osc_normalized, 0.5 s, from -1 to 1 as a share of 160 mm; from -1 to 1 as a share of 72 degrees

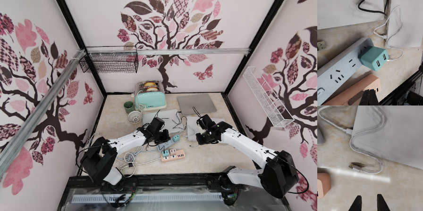R 220 -194 107, 21 8 -97, 17 -98 -5, 21. L 239 6 107, 19 -63 -75, -2 -77 64, 0. Camera -125 70 883, 64 0 -77, -1 -100 -1

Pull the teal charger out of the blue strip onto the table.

[0.120, 0.305, 0.060, 0.208, -0.003, 0.726, 0.55, 0.000, 0.000, 0.000, 0.000, 0.000, 0.000, 1.00]
